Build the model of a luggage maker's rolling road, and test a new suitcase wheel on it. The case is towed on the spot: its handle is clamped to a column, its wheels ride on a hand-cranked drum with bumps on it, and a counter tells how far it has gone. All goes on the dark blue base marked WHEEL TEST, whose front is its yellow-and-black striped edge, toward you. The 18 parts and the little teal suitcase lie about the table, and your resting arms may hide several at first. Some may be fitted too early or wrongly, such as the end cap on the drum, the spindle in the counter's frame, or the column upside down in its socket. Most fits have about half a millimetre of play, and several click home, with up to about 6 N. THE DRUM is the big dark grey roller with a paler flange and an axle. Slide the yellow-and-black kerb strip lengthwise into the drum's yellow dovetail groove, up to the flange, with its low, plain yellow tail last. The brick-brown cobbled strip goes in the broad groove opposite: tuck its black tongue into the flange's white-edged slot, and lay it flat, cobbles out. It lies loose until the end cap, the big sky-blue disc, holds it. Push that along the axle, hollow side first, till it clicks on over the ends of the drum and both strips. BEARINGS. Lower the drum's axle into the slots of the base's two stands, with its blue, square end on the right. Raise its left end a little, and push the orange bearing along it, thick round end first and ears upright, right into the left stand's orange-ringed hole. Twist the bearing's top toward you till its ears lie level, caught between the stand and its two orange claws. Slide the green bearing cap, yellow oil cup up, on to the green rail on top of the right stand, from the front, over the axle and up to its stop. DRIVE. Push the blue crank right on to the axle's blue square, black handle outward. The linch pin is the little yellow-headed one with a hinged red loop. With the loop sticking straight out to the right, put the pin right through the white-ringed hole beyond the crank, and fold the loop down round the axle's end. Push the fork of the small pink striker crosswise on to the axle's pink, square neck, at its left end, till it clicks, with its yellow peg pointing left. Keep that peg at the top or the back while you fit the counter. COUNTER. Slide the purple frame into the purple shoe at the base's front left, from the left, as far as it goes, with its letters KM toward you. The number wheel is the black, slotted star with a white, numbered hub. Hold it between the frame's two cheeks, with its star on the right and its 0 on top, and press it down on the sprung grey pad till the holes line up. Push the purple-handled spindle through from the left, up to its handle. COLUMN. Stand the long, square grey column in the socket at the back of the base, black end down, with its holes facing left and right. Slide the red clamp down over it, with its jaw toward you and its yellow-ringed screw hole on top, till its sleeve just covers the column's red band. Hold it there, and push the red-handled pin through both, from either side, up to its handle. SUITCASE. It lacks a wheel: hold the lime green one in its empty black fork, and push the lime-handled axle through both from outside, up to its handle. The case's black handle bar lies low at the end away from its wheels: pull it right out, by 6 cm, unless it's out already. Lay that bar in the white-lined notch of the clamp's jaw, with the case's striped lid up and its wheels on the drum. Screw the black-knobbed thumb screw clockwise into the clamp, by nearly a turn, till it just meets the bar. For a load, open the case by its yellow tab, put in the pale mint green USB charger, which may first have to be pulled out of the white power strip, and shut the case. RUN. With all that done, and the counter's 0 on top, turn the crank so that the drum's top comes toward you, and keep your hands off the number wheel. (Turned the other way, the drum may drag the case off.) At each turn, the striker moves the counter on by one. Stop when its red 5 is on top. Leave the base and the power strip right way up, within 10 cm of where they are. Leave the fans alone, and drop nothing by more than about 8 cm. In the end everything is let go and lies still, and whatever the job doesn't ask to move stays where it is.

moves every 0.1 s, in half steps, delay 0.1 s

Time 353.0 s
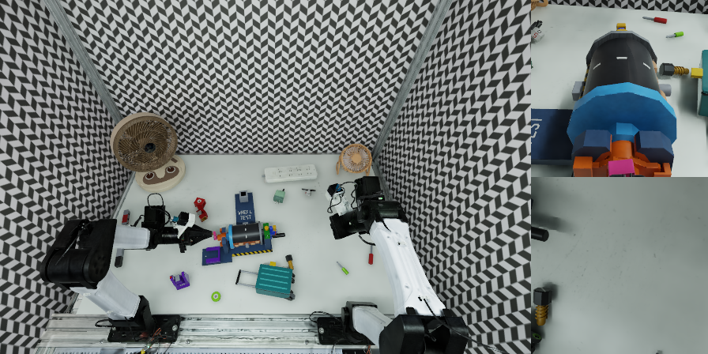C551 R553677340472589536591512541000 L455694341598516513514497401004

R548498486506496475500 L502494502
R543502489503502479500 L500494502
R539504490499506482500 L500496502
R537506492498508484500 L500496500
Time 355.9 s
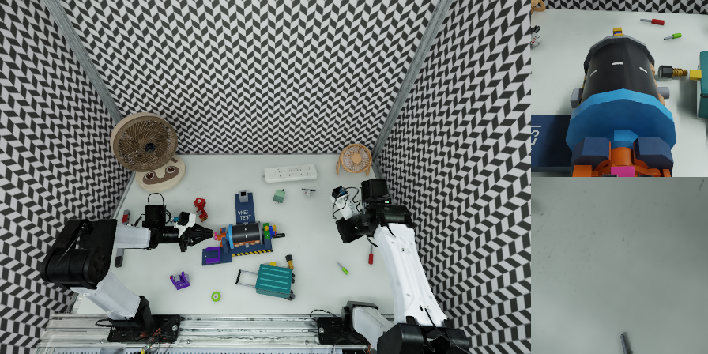C551 R560677338482591537590500543000 L455693341598516513513499401019

L471496498
L471498496
L468504487494498499500
L474510478490500500500
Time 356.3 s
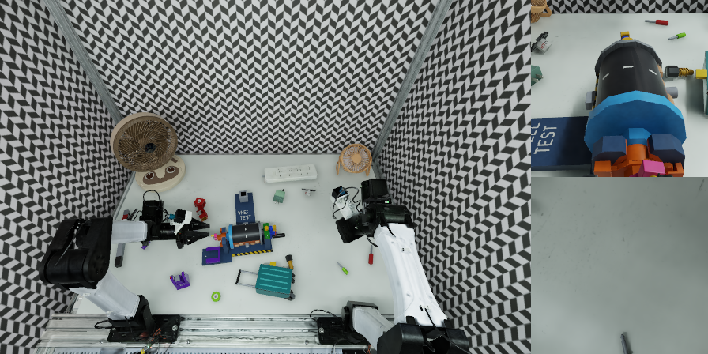C551 R560677338482591537590500543000 L452691343598516513513504401027

L476512477488500498500
L479512481488500498500
L480512479488500498500
L480510479488500498500
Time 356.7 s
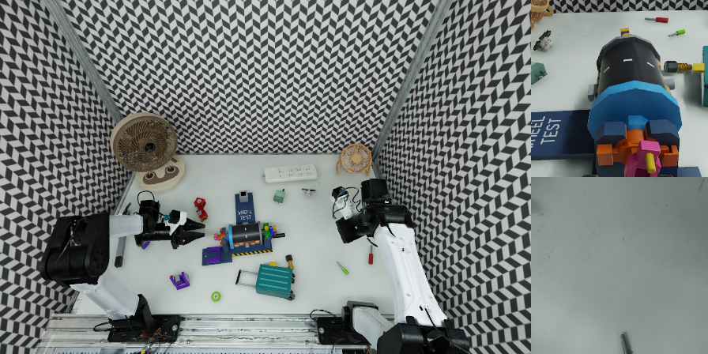C551 R560677338482591537590500543000 L449691343598516513513505401027

L481508481488500498500
L485508482488500498500
L491508481485500496500
L497508482485500496500
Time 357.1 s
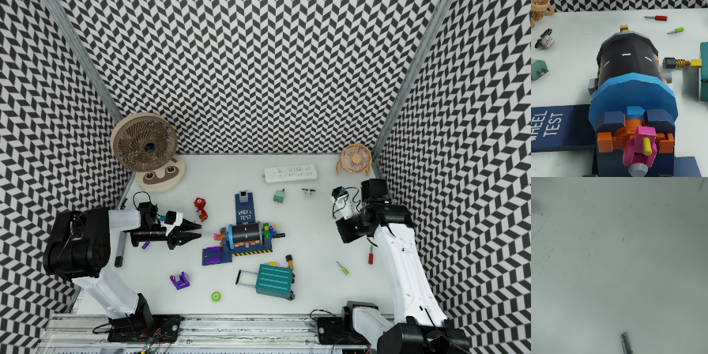C551 R560677338482591537590500543000 L446690342598516513513505401027

L498510486486500498500
L496508488486500498500
L496508490486500498500
L497508492488498498500
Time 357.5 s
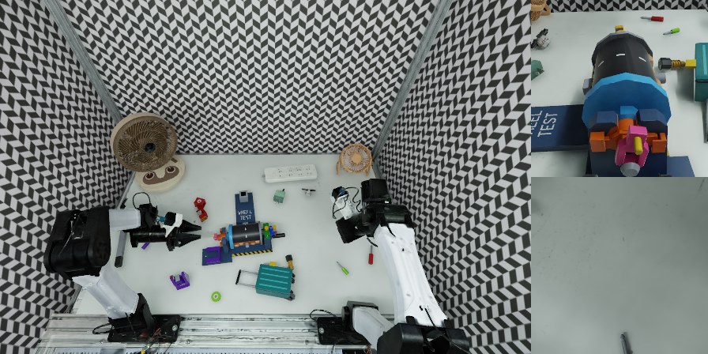C551 R560677338482591537590500543000 L446691341598516512512504401027

L499506492492498499500
L501504494
L501502496
hold
